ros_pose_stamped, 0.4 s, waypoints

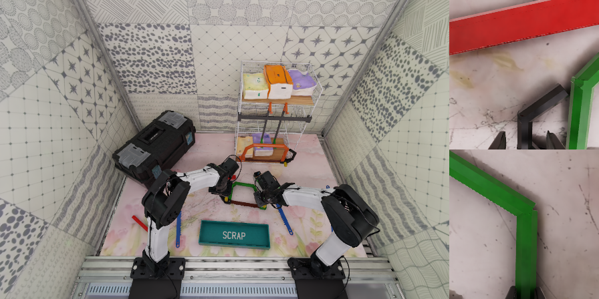R 297 -121 20, 39 15 -91, 35 -94 0, 15. L 321 68 31, 23 -4 -97, -16 -99 0, 35. Camera -119 62 894, 63 -1 -78, 0 -100 1
right_pose: {position: {x: 0.2966, y: -0.1205, z: 0.0197}, orientation: {x: -0.961, y: -0.174, z: -0.212, w: 0.038}}
right_gripper: {position: 0.0151}
left_pose: {position: {x: 0.3212, y: 0.0682, z: 0.0311}, orientation: {x: 0.990, y: -0.077, z: 0.119, w: 0.011}}
left_gripper: {position: 0.0351}

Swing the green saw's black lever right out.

right_pose: {position: {x: 0.2966, y: -0.1206, z: 0.0196}, orientation: {x: -0.961, y: -0.174, z: -0.211, w: 0.038}}
right_gripper: {position: 0.0000}
left_pose: {position: {x: 0.3241, y: 0.0692, z: 0.0188}, orientation: {x: 0.989, y: -0.077, z: 0.122, w: 0.011}}
left_gripper: {position: 0.0343}
